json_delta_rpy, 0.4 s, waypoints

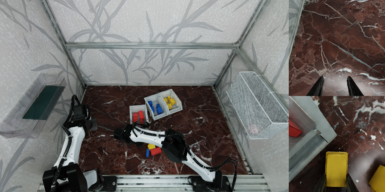R 254 67 19, 37 -34 -86, -66 -75 1, 31. L 290 377 136, 46 12 -88, 24 -97 -1, 39. Camera -106 58 904, 63 0 -78, 0 -100 0

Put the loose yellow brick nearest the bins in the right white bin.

{"right": {"position": {"x": -13.3, "y": -2.0, "z": 2.1}, "rotation": {"roll": -0.7, "pitch": 0.6, "yaw": -0.7}, "grip": 0.00}, "left": {"position": {"x": 0.7, "y": 0.2, "z": 0.5}, "rotation": {"roll": 0.2, "pitch": 0.0, "yaw": 0.5}}}
